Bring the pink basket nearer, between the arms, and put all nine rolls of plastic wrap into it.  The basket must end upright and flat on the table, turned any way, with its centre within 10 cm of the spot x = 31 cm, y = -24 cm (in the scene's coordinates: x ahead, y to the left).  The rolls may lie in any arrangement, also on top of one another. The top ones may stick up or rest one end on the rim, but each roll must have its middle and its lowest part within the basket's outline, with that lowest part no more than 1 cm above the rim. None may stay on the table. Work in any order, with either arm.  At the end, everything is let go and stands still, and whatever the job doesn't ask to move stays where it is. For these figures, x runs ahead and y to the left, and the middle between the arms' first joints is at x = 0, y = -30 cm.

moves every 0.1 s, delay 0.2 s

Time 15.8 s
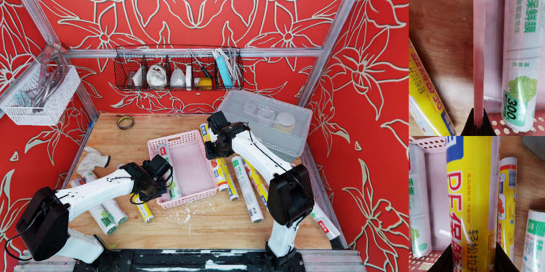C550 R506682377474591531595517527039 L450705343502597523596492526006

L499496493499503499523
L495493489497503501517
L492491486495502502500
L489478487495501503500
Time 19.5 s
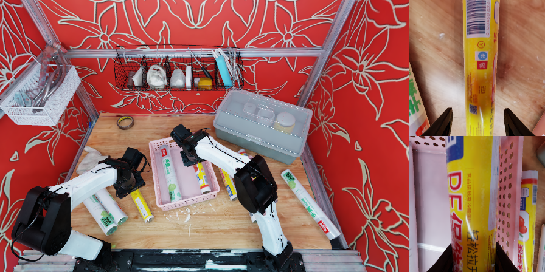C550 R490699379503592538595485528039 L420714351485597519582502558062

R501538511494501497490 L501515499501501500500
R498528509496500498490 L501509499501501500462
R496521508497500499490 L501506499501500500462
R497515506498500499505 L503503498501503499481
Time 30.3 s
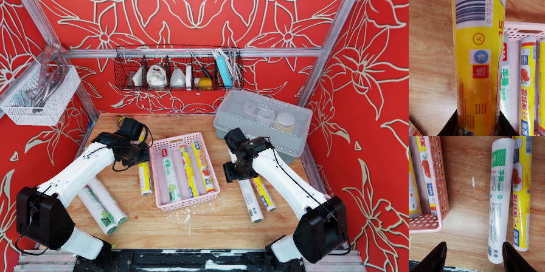C550 R535681353496598522598500518063 L435682371505592539596485523039

R510501508500496501500
R501499505500495501500
R497497502501495502500
R497497501501496502500
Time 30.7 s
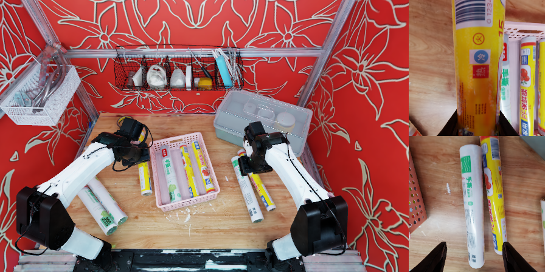C550 R543682357497598521599499517063 L435682371505592539596485523039

R498498501501497501500
R498498500
R498498501
R498498501
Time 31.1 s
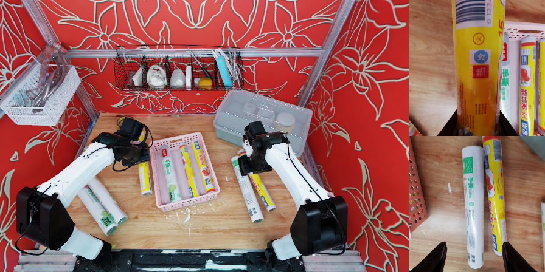C550 R543682357497598521598499519063 L435682371505592539596485523039

R499498501
hold
hold
hold
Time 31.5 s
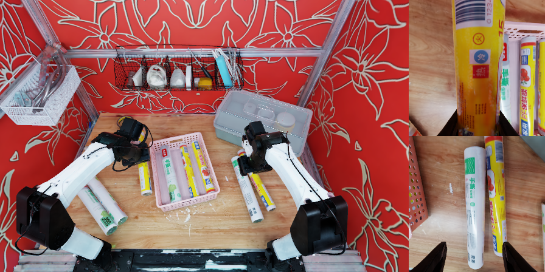C550 R543682357496598521598500520063 L435682371505592539596485523039

R496507503504499501500 L505500502500497499490
R492515506509498502500 L510500503500495499490
R493535506508498502500 L528500507500495499490
R494550504505499502500 L542499511500495498490
R496559504502499501500 L562504520503496496490
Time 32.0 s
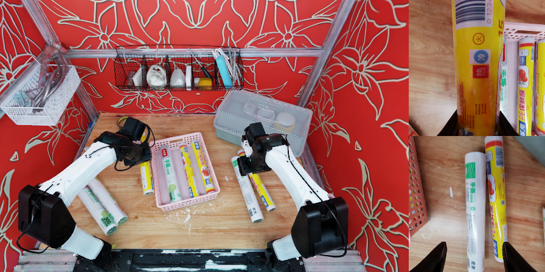C550 R542686358495596526598500521063 L439682372505592539596485525039

R496563503501499500500 L572509527506497494490
R497560501500499500500 L566530515504497495490
R498556498499499500500 L558547503502497496490
R499543497499500500500 L537554489495499497490
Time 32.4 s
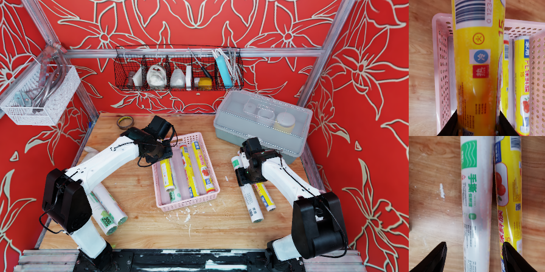C550 R542705356495597524598500521063 L462686377508591540596481522039

R499535496499500499500 L523558481489502497490
R500524495498500499500 L506550489488501497490
R500519493 L496542498488499496490
R500513492497500499470 L495532500490499496490
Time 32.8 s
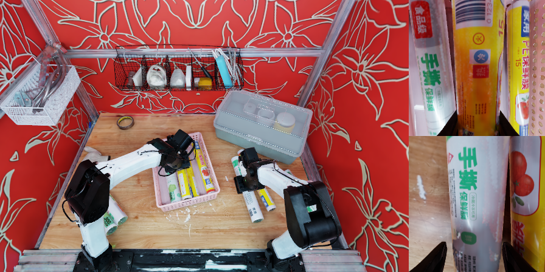C550 R542716356495597523598500521063 L472703373509594533596483521039

R501511491497500499470 L494526500492499497490
R499507488494502500484 L497518498494500498490
R498503486491504500486 L498513497496500498490
R488491492491504502486 L497511496496500499514
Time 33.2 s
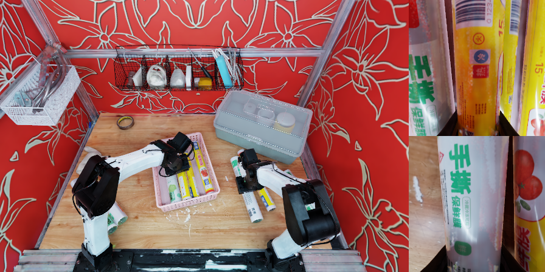C550 R542716356495597524598500521048 L471709374511596527595483524039

R478479499491503503486 L497509496497500499511
R462459517495501506490 L493503491495500501508
R451444534499500509490 L489498486492500503500
R444435548503499511490 L484482483491499504500
